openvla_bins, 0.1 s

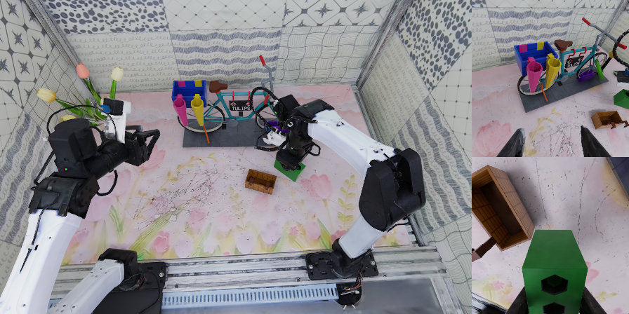R 170 17 838, 1 47 88, 65 -67 35, 40. L -221 -61 666, 44 -50 75, 90 26 -35, 49. Camera 858, -1 -51 -86

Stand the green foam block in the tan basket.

119 129 126 130 123 122 0 128 128 128 128 128 128 145
